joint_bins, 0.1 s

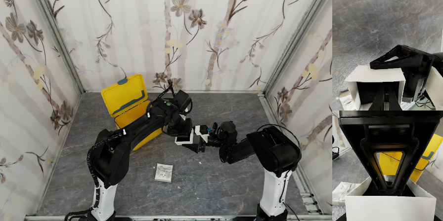R joints 20 114 41 66 -60 -16, 336 -24 123, 16 98 -8, 98 -15 16, 68. L joints -38 113 100 -55 18 -33, 332 -24 156, 10 -45 -89, -20 -88 42, 7. Camera -137 79 879, 64 -1 -77, -1 -100 1

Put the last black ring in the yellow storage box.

128 128 128 128 128 128 174 129 126 129 125 129 129 0
